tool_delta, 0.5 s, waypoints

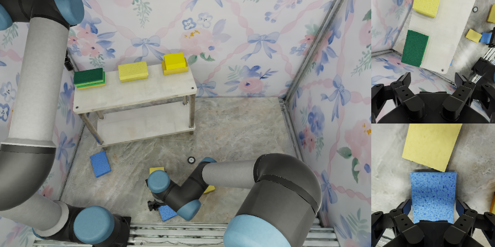R -107 1020 275, 0 100 0, 91 0 41, 85. L -417 507 620, 0 100 0, 50 0 -87, 85. Camera 1034, -2 82 57, 100 2 0

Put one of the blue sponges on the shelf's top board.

R501500501500500500468 L500500500500500500499
